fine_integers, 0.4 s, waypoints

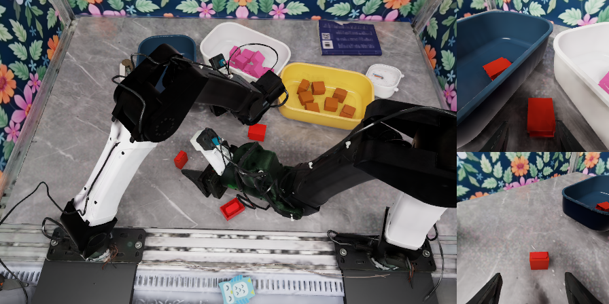R 173 102 82, 44 83 -34, 87 -49 -7, 66. L 430 79 30, 73 55 -40, 59 -81 -2, 51. Camera -133 20 693, 48 2 -88, 3 -100 0
17265,10173,8205,-18902,-10418,-12728,6644,43015,7946,2972,-22529,-7262,-14676,5062

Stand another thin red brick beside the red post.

12384,6028,7205,-23000,-10139,-8810,6742,44408,8187,1372,-22501,-7428,-14964,5168
